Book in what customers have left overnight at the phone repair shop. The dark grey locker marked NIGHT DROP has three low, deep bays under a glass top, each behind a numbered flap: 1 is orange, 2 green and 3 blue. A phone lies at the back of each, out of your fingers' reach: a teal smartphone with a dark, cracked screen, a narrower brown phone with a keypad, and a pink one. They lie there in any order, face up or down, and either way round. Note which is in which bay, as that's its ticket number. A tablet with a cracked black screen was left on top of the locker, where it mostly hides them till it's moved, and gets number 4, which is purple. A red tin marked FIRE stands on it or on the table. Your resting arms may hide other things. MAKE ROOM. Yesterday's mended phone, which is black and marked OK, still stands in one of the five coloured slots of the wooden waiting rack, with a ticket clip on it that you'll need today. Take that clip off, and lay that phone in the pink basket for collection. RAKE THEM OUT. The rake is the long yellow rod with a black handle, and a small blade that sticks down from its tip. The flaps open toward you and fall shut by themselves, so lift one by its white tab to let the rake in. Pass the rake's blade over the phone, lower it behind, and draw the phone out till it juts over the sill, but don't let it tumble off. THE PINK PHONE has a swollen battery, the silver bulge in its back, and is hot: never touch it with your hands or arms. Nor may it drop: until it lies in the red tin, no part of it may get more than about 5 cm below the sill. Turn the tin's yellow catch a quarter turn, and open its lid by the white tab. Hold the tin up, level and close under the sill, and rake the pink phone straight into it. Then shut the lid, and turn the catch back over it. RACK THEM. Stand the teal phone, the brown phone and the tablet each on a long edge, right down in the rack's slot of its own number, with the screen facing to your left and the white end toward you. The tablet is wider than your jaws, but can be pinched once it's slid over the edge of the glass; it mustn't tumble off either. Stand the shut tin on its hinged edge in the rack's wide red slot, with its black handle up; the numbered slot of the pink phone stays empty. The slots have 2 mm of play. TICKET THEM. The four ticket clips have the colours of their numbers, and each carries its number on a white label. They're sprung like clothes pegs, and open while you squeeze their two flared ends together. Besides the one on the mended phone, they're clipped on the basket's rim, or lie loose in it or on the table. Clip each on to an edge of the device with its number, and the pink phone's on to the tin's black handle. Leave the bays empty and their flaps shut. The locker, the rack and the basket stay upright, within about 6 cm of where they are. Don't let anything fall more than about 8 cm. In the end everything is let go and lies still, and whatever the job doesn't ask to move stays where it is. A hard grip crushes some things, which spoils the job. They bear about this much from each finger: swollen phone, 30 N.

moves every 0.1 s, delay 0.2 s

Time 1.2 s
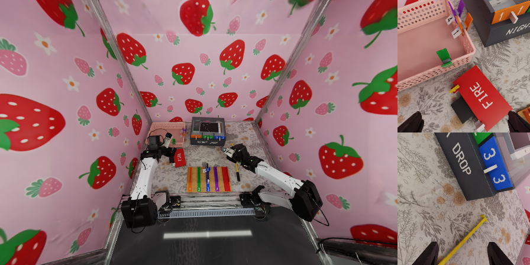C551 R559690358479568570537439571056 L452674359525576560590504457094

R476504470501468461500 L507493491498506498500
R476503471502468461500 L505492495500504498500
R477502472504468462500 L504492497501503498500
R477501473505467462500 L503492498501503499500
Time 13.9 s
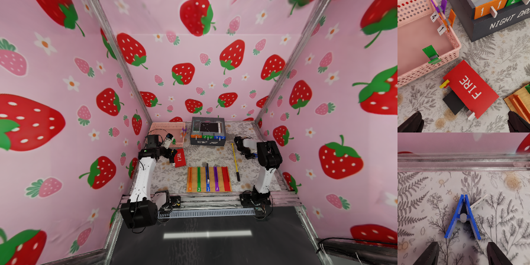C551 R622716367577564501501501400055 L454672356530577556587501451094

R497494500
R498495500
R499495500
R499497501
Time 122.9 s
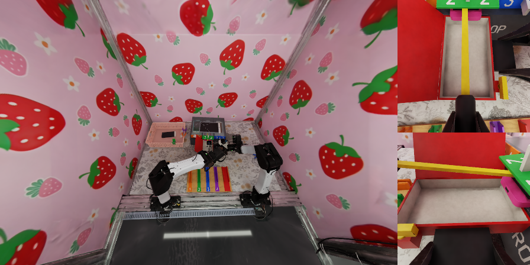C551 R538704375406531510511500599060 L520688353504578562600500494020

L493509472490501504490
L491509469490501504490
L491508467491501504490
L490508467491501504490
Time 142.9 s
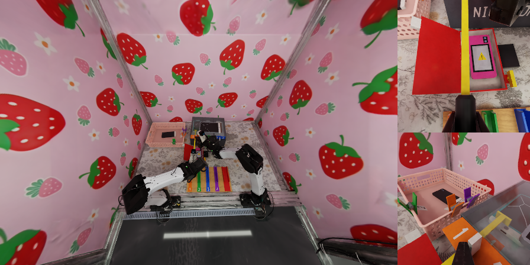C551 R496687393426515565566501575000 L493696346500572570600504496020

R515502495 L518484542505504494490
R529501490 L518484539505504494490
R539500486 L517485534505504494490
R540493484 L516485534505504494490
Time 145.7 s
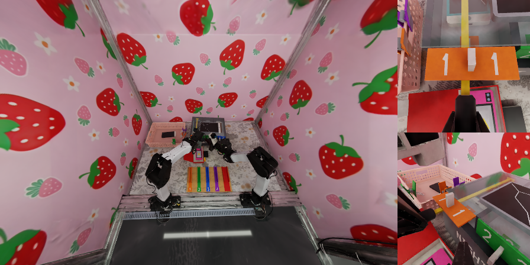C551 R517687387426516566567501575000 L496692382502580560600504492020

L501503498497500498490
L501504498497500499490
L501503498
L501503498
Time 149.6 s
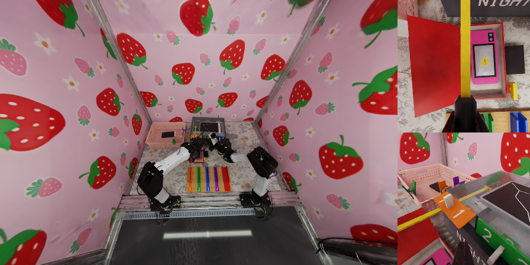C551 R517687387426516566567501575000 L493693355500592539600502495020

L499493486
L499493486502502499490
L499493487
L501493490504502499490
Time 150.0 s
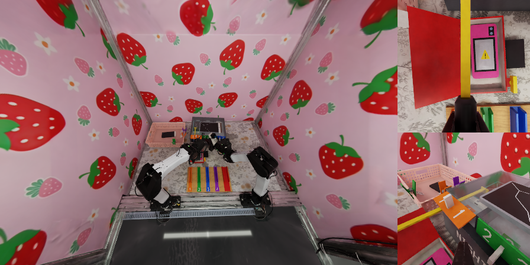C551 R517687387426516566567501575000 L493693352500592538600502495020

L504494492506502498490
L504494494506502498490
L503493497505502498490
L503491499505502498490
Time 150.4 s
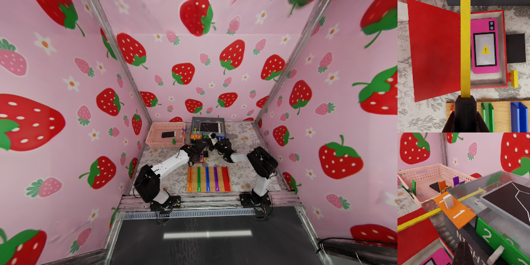C551 R517687387426516566567501575000 L493693349499592539600503495020

L503491499505502498490
L503491499505502498490
L503491499504502498490
L502491500504502498490
L503492503504501498490
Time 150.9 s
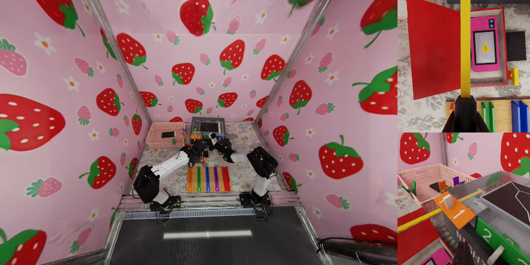C551 R517687387426516566567501575000 L493693348499592539600503494020

L503493505504501498490
L504495505503501498490
L503496506503500499490
L503496505
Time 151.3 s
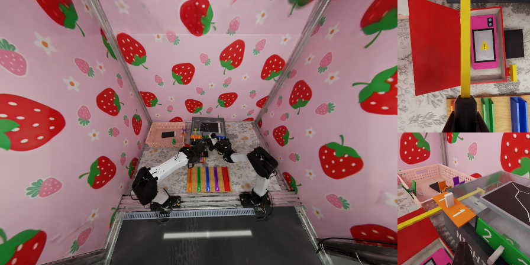C551 R517687387426516566567501575000 L493692347501592540600502494020

L502497504
L502497504
L502497504
L502497504
L502497504
L502497504
L502497504
L502497504
L502497504
L502497504
L502497511504500499490
L503497517506500499490
L504498523508500498490
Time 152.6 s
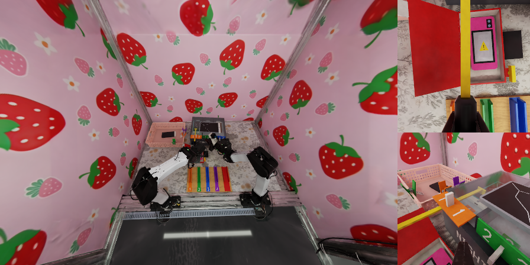C551 R517687387426516566567501575000 L493692347501591540600502493020

L504498528509500498490
L504499530510500498490
L502499531510499499490
L501499531510498499490
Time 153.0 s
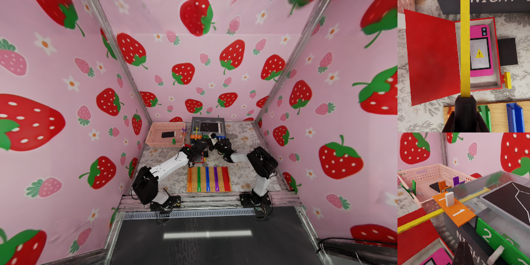C551 R517687387426516566567501575000 L495692352503589545600501491020

L500500531510498499490
L500499531510498498490
L500499532510497498490
L500499532511497498490
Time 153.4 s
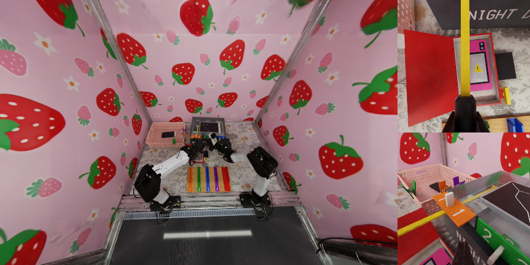C551 R517687387426516566567501575000 L496692358504586551599501490020

L500499532511497498490
L500498532511497498490
L500497533511497497490
L500498533511497497490
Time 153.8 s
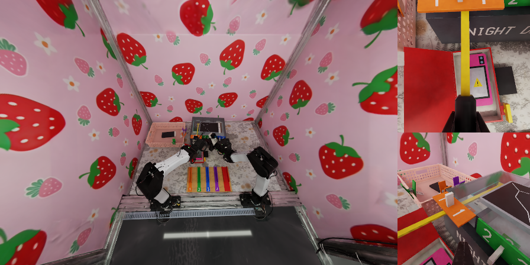C551 R517687387426516566567501575000 L497693365504582556599502490020

L499498532511498498490
L499498530510498498490
L499499527509498498490
L499499524508498498490
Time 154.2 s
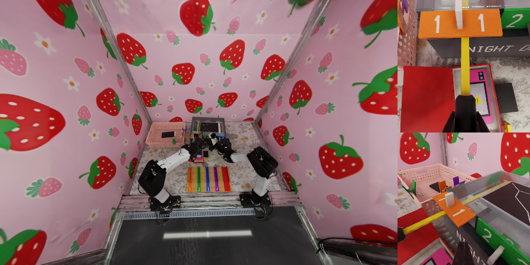C551 R517687387426516566567501575000 L497692371505578563600502490020

L498499519506498498490
L498500517505498498490
L498500517505498497490
L498500518506498497490
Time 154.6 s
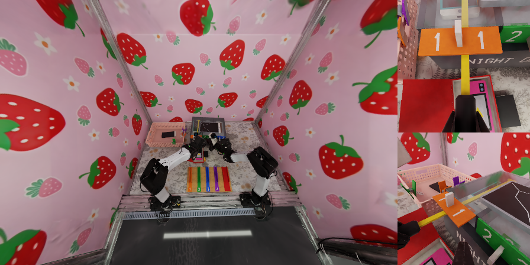C551 R517687387426516566567501575000 L498692375505575566599502490020

L498500518506498497490
L498500517505498497490
L498500514504498497490
L498500511503498498490
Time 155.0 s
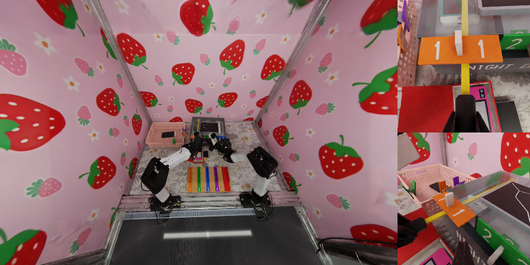C551 R517687387426516566567501575000 L498692378505573569599502490020

L498501509503498498490
L498500509502498498490
L498501509502498498490
L497501508502498498490
L497500507502498498490
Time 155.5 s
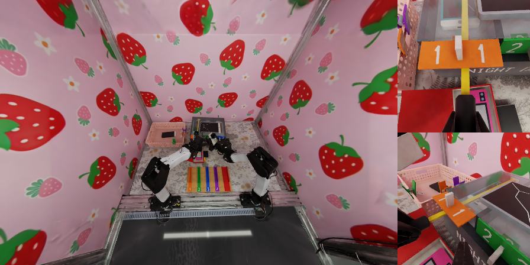C551 R517687387426516566567501575000 L498692379505572569600502490020

L498500504
L499501502
hold
hold
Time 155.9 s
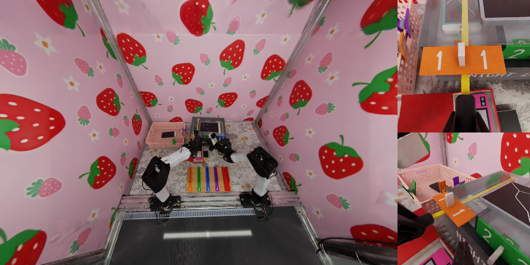C551 R517687387426516566567501575000 L498692381505571571600501491020

hold
hold
hold
L499500503
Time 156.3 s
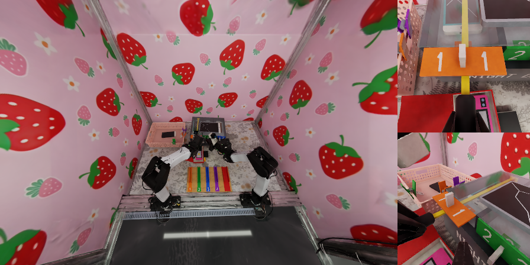C551 R517687387426516566567501575000 L498692381505570571600501492020

L500500506500499499490
L499502503498499500490
L499504499497499501490
L499505495495500502490
L498507493494500503490
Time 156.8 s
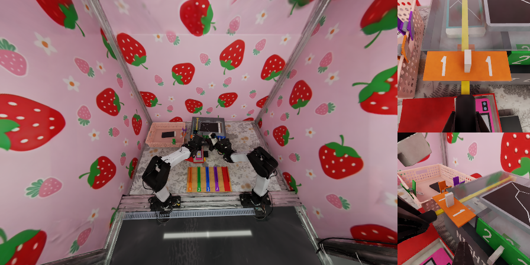C551 R517687387426516566567501575000 L497692383505569572600500493020

L497508491493500504490
L496510490492500504490
L496510490492500504490
L497509490492501504490
L498510490492501504490
L498510490492501504490
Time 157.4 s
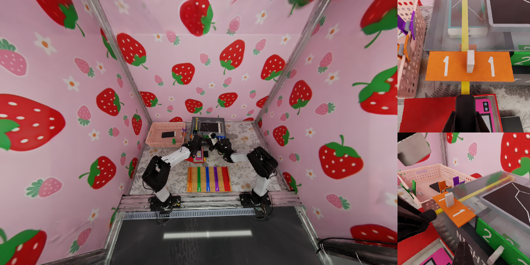C551 R517687387426516566567501575000 L496692383504569572600500494020

L498510490492501504490
L499510490492502504490
L499510489493502504490
L498511489493502503490
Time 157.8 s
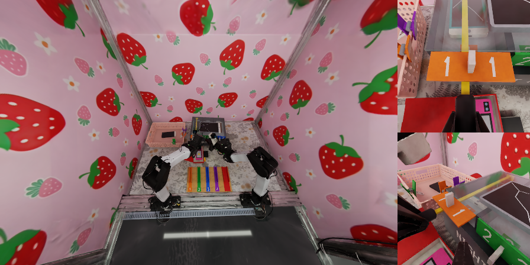C551 R517687387426516566567501575000 L496692383503570571600501495020

L499510490494502503490
L499509491495502502490
L499510492495501502490
L498510492495501502490
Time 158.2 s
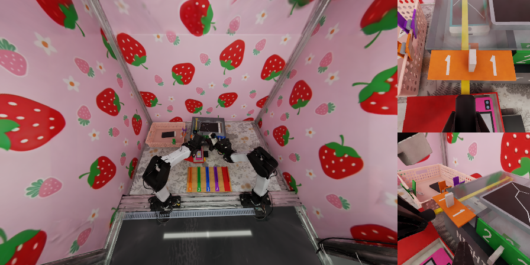C551 R517687387426516566567501575000 L496692382502571570600502495020

L498510493495501502490
L497510493496501502490
L498509494496501502490
L498509494496501502490
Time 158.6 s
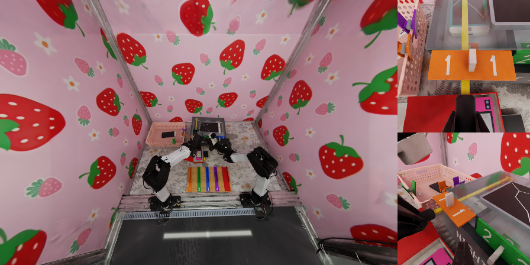C551 R517687387426516566567501575000 L496692382502571570600502495020

L498508494497501502490
L498507495497500501490
L498506496
L499505497
L500505498
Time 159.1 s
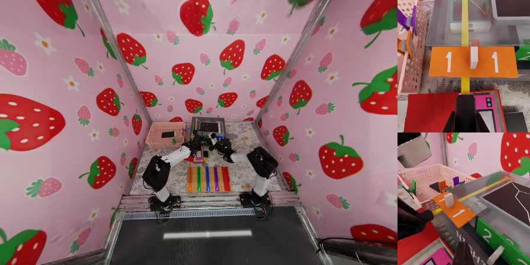C551 R517687387426516566567501575000 L495693381502573569600503494020

L500504499
L500504499
L500503499
L500502499
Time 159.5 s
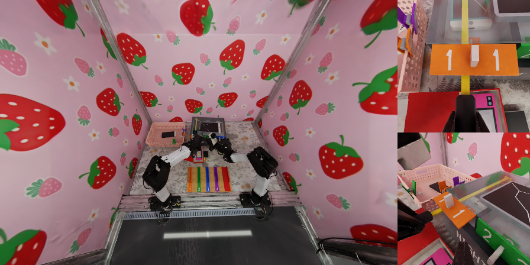C551 R517687387426516566567501575000 L495693381501573568600503494020

hold
hold
hold
hold
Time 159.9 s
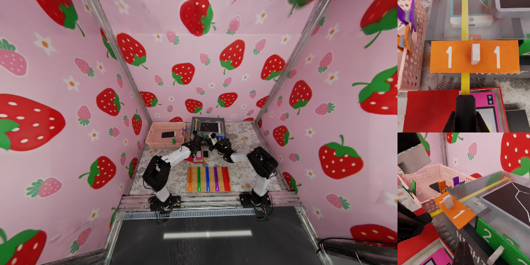C551 R517687387426516566567501575000 L495694381501574568600503494020

L502500502500501501490
L504501502
L506501503
L507499504
L509496505500502500490
L510494505
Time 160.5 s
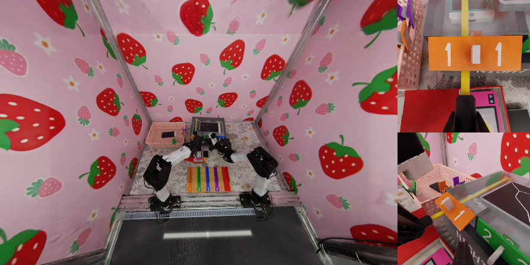C551 R517687387426516566567501575000 L495697381500575566600504495020

L510491506
L509491505
L510491505502502500490
L510491506501502500490
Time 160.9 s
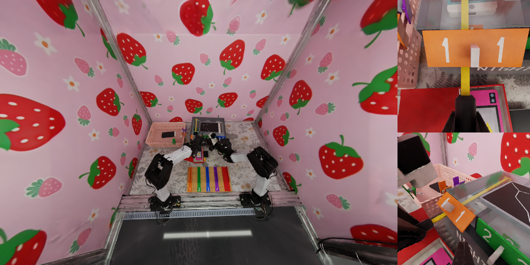C551 R517687387426516566567501575000 L495698380499577564600505495020

L510492506
L509492506501503501490
L508491505501503500490
L509489506502503500490
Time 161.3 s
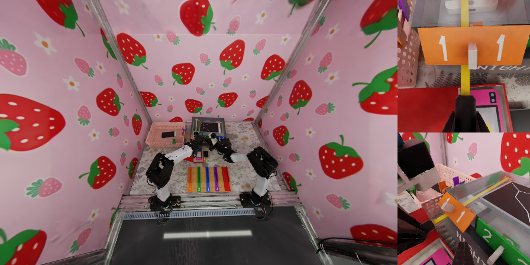C551 R517687387426516566567501575000 L496699381498578563600506495020

L509489505502503499490
L509489506503503499490
L509489506503503499490
L508490505503503499490
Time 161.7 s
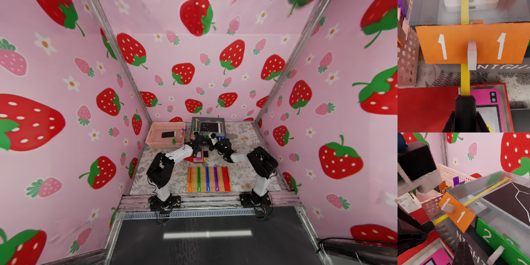C551 R517687387426516566567501575000 L496699381498578562600507495020

L507490505503502499490
L505491505503501499490
L503489508505500499490
L501490508505499498490
